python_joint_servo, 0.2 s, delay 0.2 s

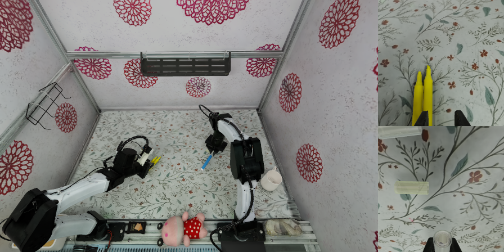R joints 10 118 94 -73 -8 45, 362 -210 68, -9 11 -99, -56 -83 -5, 14. L joints -30 74 31 0 6 5, 290 119 86, 59 -45 -67, -61 -79 -1, 26. Camera -124 -91 875, 64 1 -77, 0 -100 -1
right.servo_j([0.182, 2.053, 1.648, -1.268, -0.144, 0.778])
right.gripper.move(0.014)
left.servo_j([-0.521, 1.295, 0.547, -0.007, 0.097, 0.090])
left.gripper.move(0.026)

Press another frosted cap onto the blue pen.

right.servo_j([-0.072, 2.285, 1.947, -1.417, -0.021, -0.004])
right.gripper.move(0.000)
left.servo_j([-0.493, 1.344, 0.452, 0.103, 0.093, 0.081])
